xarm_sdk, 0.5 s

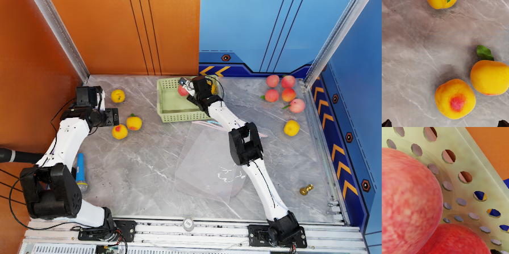R 648 -7 38, 80 19 -57, 56 -57 60, 69. L 395 350 156, 54 6 -84, 12 -99 0, 82. Camera -99 -11 933, 51 3 -86, 3 -100 -1
right.set_servo_cartesian([648.2, -6.6, 38.4, 133.4, -33.9, 75.4])
right.set_gripper_position(631)
left.set_servo_cartesian([395.2, 349.9, 155.8, 180.0, -32.9, 6.9])
left.set_gripper_position(749)

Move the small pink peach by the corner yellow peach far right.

right.set_servo_cartesian([648.9, -6.2, 39.0, 133.0, -34.1, 75.6])
right.set_gripper_position(518)
left.set_servo_cartesian([394.7, 349.8, 154.4, 180.1, -32.9, 6.8])
left.set_gripper_position(752)
